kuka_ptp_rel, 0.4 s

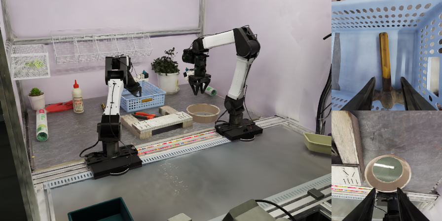R joints 19 80 64 -74 1 8, 215 -231 138, 0 0 -100, 17 -99 0, 45. L joints -26 149 141 -59 20 54, 505 4 69, 16 -46 -87, -98 -13 -11, 54. Camera -931 530 587, 83 -41 -38, -44 -90 0

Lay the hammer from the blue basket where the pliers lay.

R: GRIP(44.7)
L: PTP_REL {A1 0.00, A2 0.04, A3 -0.04, A4 0.03, A5 -0.02, A6 0.09}
L: GRIP(53.7)
